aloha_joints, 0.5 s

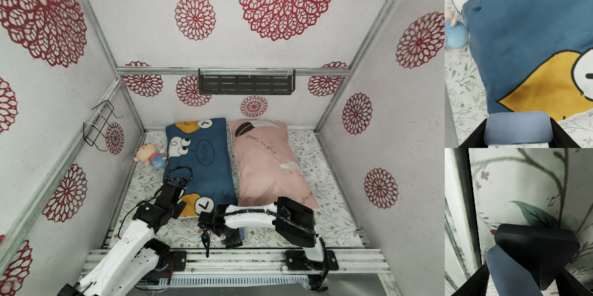R joints 75 119 80 -64 3 -27, 96 7 15, 2 -22 -98, 98 20 -3, 71. L joints -24 45 34 -48 -18 10, 208 268 129, 59 8 -81, -38 -86 -36, 60. Camera -127 64 892, 64 -1 -77, -1 -100 1
[-0.424, 0.780, 0.589, -0.840, -0.318, 0.175, 0.64, 1.308, 2.079, 1.402, -1.118, 0.048, -0.465, 0.76]

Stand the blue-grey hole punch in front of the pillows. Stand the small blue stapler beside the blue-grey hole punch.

[-0.545, 0.747, 0.546, -0.825, -0.356, 0.028, 0.59, 1.294, 1.997, 1.515, -1.309, 0.047, -0.470, 0.77]
